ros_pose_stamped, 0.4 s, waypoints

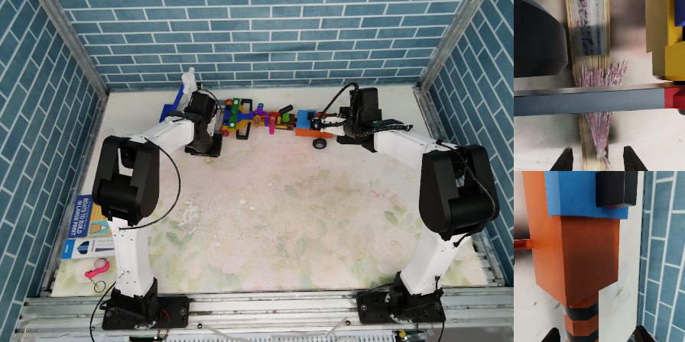R 500 -230 96, 71 3 -70, 70 -5 71, 55. L 460 176 24, 33 -7 -94, -15 -99 2, 40. Camera -100 31 833, 51 0 -86, -2 -100 -1
right_pose: {position: {x: 0.4998, y: -0.2300, z: 0.0960}, orientation: {x: 0.666, y: 0.638, z: 0.289, w: 0.257}}
right_gripper: {position: 0.0548}
left_pose: {position: {x: 0.4596, y: 0.1759, z: 0.0236}, orientation: {x: 0.982, y: -0.074, z: 0.170, w: 0.022}}
left_gripper: {position: 0.0397}

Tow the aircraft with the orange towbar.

right_pose: {position: {x: 0.4991, y: -0.2302, z: 0.0961}, orientation: {x: 0.668, y: 0.636, z: 0.287, w: 0.257}}
right_gripper: {position: 0.0549}
left_pose: {position: {x: 0.4602, y: 0.1767, z: 0.0167}, orientation: {x: 0.983, y: -0.067, z: 0.169, w: 0.019}}
left_gripper: {position: 0.0401}
